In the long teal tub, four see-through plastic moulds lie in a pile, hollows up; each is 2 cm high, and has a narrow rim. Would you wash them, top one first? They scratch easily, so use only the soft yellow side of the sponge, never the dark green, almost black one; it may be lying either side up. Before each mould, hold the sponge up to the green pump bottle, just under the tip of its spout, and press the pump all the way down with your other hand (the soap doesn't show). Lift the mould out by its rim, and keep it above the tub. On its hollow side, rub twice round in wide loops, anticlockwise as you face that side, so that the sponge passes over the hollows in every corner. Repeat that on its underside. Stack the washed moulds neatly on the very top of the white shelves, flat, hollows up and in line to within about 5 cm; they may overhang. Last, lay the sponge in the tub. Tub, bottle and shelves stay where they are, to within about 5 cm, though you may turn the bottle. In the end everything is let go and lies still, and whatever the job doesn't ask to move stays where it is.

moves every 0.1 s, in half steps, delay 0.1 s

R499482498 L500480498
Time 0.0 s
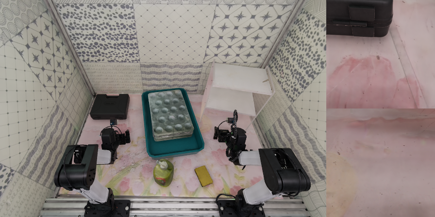C550 R589700381501542591600500499093 L438707378501550586600494502093

R497462493 L501460496
R490440483498500500500 L509436488499504498500
R479424477498498501500 L516418485497508493500
R466438461489498502500 L533426473493514488500
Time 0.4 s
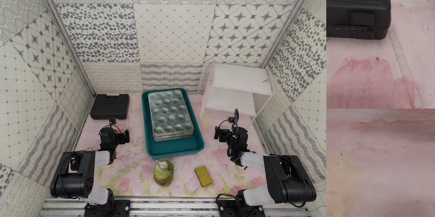C550 R588694379501543591600500499093 L438701377501550586600494502093

R460464443480498499500 L547444458483518484500
R457498428469500499500 L561474442476524480500
R459518420466500496500 L570488438471528477500
R471524431470504497500 L562496447474524478500
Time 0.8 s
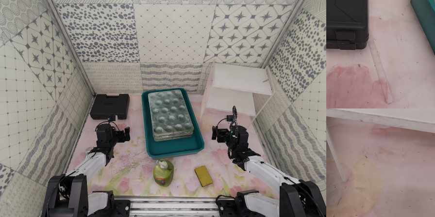C550 R579685372496547588600501505093 L443690372511552585599488495093

R475526430472504496500 L566496448475526476500
R475524430473504494500 L569492444475526474500
R478516437479502495500 L563486451481524477500
R480514436479502493500 L565478450481524475500
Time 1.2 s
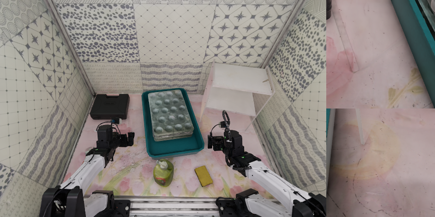C550 R572690360494559581600499508093 L452691364526560575596477486093

R482514430479502493500 L569478444480526473500
R484510439483502494500 L561478449481524475500
R487508433483502494500 L563472443481524475500
R490506428483502494500 L564466437481524475500
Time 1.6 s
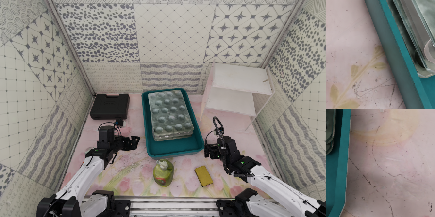C550 R567693350492567574599497513093 L460689357540564566591465478093

R489502432485500494500 L562464439483524475500
R494500429484500496500 L559458434483524475500
R498500423482500496500 L556458429481524475500
R497500419482500496500 L557454425481524475500
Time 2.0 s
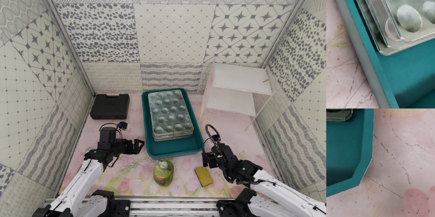C550 R562694338489573567598497519093 L468685348553564556584454472093

R501500418482498496500 L556452421479526475500
R507502419482500496500 L555452416479526475500
R511500420482500496500 L553452416479526477500
R514500425483500494500 L548454417479526477500
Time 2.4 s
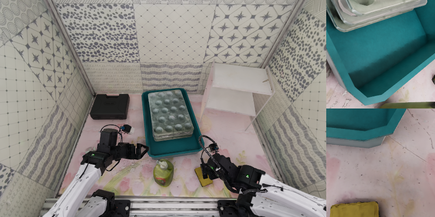C550 R559695324484579559596499528093 L476680337566561544575443467093

R515498436485502494500 L542456426478522478500
R518498449489504495500 L536462436480520481500
R518498459491506494500 L530466443483518484500
R518494477495508495500 L520472459489512487500
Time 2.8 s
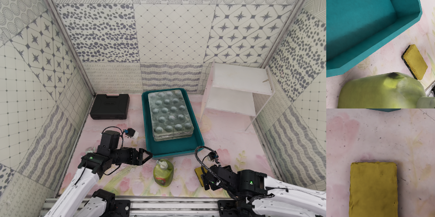C550 R558695313481584550594501533093 L482675328575559531566434465093

R516492483499506496500 L518472465491512488500
R513494487499506496500 L518472469493512488500
R512496484499502496500 L517472471495512488500
R511494488 L517472473495512488500
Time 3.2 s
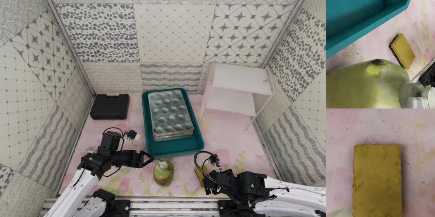C550 R558696309482586547594502533093 L484674324578557525562430466093

R511492488501502496500 L515472473495510488500
R509492490 L517470473494510490500
R509492490501502496500 L517470473496510491500
R509492496501502494500 L513472478498508491500
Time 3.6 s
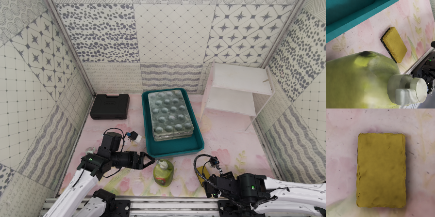C550 R558696306481587545594502535093 L486673321580556520559427466093

R510492502503504495500 L508476485498506491500
R509490504503504495500 L505480489499506494500
R509492504505502497500 L504482491499506494500
R509490504 L504482491501506494500
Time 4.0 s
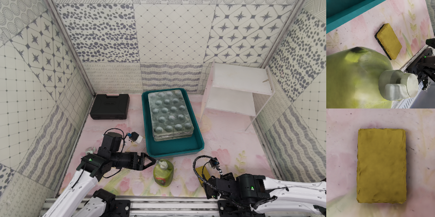C550 R558696305482588544594502534093 L487672319581555519558426466093

R509490506 L504480493501504494500
R507490506 L503484495
R505492505 L503490497
R503496503 L501494496
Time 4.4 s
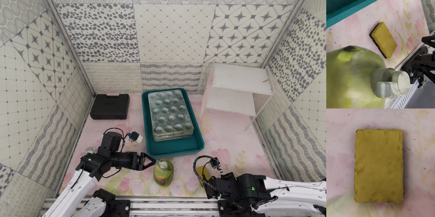C550 R559696305483588545594500534093 L487670319583553517556425465093

hold
hold
hold
hold
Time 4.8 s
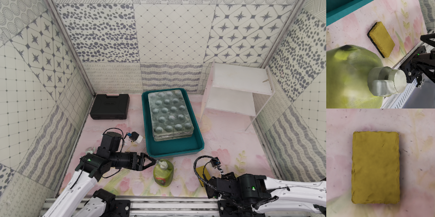C550 R560695306484587546594500534093 L487670318583553517555424465093

hold
R493510513
R488520524
R481534537
R476548540496496499500
R468554540494492499500
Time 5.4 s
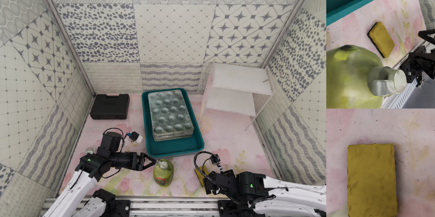C550 R559697310486586548596499529093 L487670318583553517555424465093

R460552540496488501500
R456550539497486505500
R457548541498486508500
R458548539498488508500
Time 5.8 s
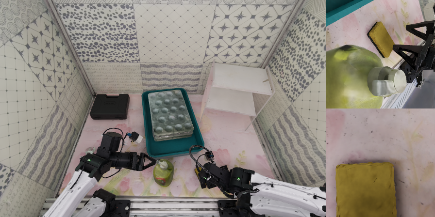C550 R557704317489587547596496529093 L487670318583553517555424465093

R461544536498488508500
R465536525498488508500
R471532518500490510500
R474528512500492510500
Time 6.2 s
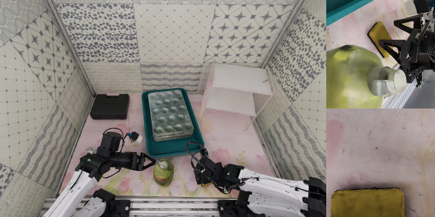C550 R554710323489588546595496530093 L487670318583553517555424465093

R481532510498494508500
R486530507497494505500
R489528504497494505500
R489528502497494505500
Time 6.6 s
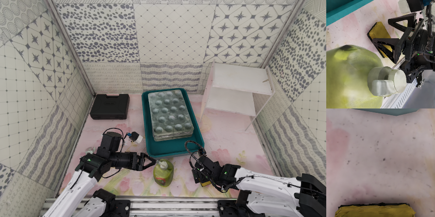C550 R552713325487587547595497531093 L487670318583553517555424465093

R492532500497494505500
R492530500497496503500
R492522498497496503500
R492516498497496505500
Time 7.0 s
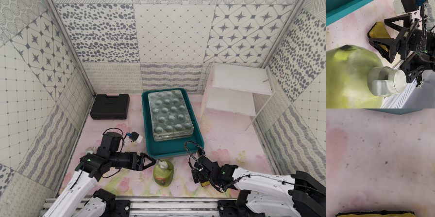C550 R552716325487587547595497532093 L487670318583553517555424465093

R495512497497496505500
R497514495497496503500
R497514493495496503500
R499514494495496503500
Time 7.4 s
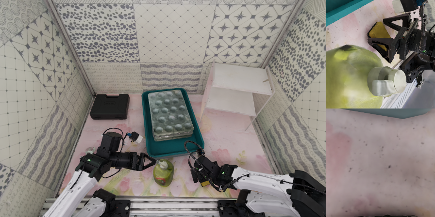C550 R551716326486587547595498532093 L487670318583553517555424465093

R499512494496496501500
R499508496
R497504497
hold
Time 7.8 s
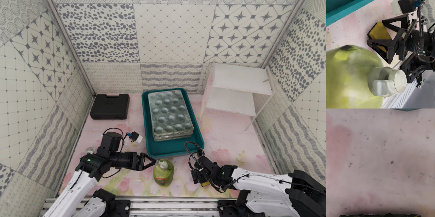C550 R551717325485588546594499533093 L487670318583553517555424465093

hold
hold
hold
R502500500500500500460
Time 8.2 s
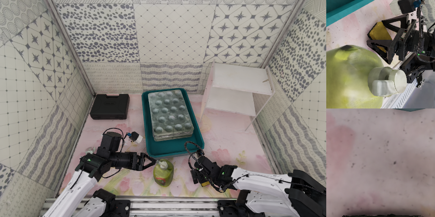C550 R551717325484588545594500534093 L487670318583553517555424465093

R502500500500500500460
R502500500500500500478
hold
hold
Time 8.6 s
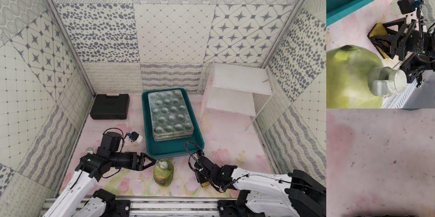C550 R551718325484588545594499534054 L487670318583553517555424465093

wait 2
R501488496
R501476494
R502460490
R503448488
R491438494503500505500 L504480499512502493500
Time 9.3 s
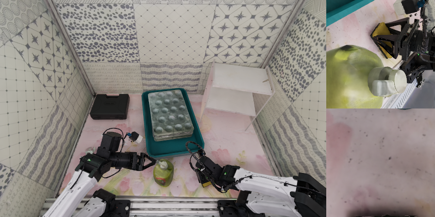C550 R552715324484588545594500534053 L487670318583553517555424465093

R484434498504498507500 L509460496522504487500
R470424503510494519500 L512442493532504479500
R454414505516490528500 L516436492535506475500
R441406505520486538500 L517442490530506476500
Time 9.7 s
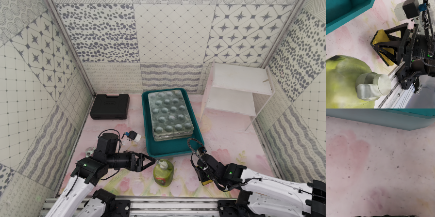C550 R549705325477584548593505536053 L487663318586545523551426456093

R434406503521482540500 L516454492525508479500
R445426506517486533500 L514478495513506487500
R441418507520486536500 L512482495511506486500
R437408506521484540500 L510480492513506487500
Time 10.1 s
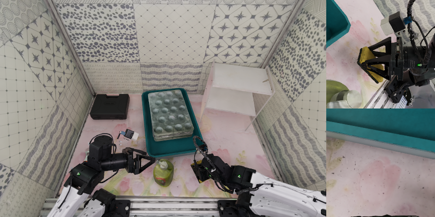C550 R543696325462576553589516542053 L489654317590532528543429444093

R444416503520486536500 L508486492511506488500
R442406503521484540500 L509482490513508489500
R440400500523484542500 L509482490513508487500
R449410500520486538500 L508488492511508490500
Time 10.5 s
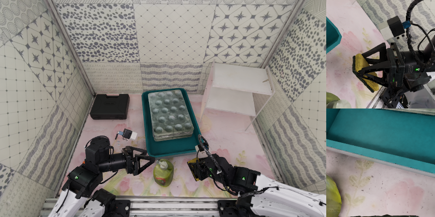C550 R537688325448565556584525549053 L489649316592525530539432438093

R447402498521484542500 L509486490513508489500
R448396494522484544500 L509482490513508489500
R454406493520484538500 L509486490511506490500
R455400489523484540500 L508482492513506489500
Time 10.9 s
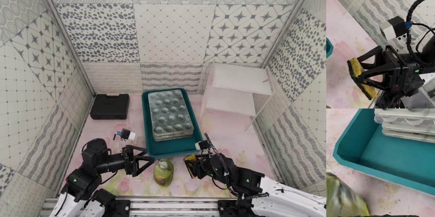C550 R531677324435551557576533557053 L489645315594518530534434433093

R456394487523482542500 L508482492515506489500
R462404489522484538500 L506488493512504491500
R464398485521484540500 L506482491515506489500
R463392481523482542500 L506480491515506489500
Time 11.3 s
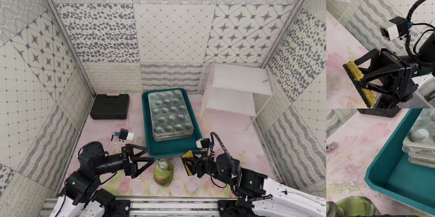C550 R527667324425535556567539564053 L490641313595511530530438427093

R467404482519484540500 L506484493512504491500
R468394480521482542500 L504480491515506489500
R470388479522482544500 L504478491517506488500
R473400477521482540500 L504482493515504489500
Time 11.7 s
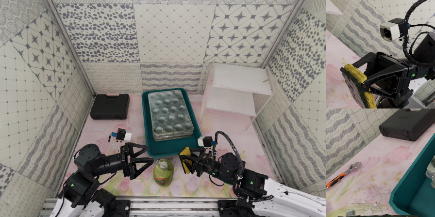C550 R523657322418519554556543571053 L490636312596503529526442422093

R473392475523482542500 L502478490517504490500
R473386473525480543500 L503474488519506488500
R477398474522482538500 L502480490515504489500
R478392472523480540500 L503478488517506488500
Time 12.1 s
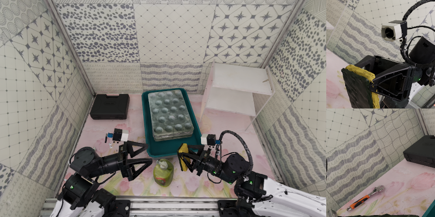C550 R519645320413500549544544578053 L490631311596495528522448417093

R478378470524480545500 L503474486520506486500
R484384472523482542500 L502478490517504488500
R485374468524480545500 L501474488517506488500
R487360466527480550500 L499472487520504486500
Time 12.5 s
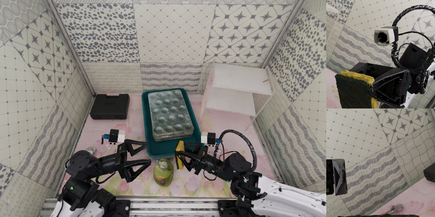C550 R515637318410487542533544584053 L489626309596487526517455412093

R491366467526480547500 L501478488517504490500
R496360464525480549500 L499478485517504488500
R497358460527478550500 L499474485519504488500
R500372463522480544500 L498480489517504490500
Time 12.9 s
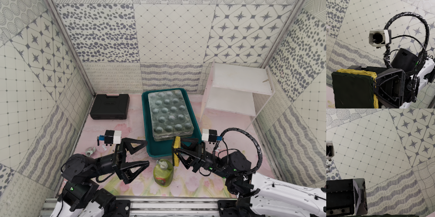C550 R512625316411469534520539590053 L489620306595479522513463408093

R502380464522480544500 L500482490515502489500
R507390463519482541500 L500486490512504491500
R506398465517482539500 L501490494512502491500
R508408467516484535500 L499494498510500492500
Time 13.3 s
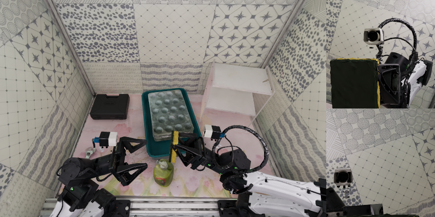C550 R510614314415453525509534594053 L488615304594471518510471405093

R512418468515486530500 L500498500508500494500
R511428470512488527500 L502500500505500495500
R510436474511488523500 L501504502
R508442475509488521500 L503506503500500498500
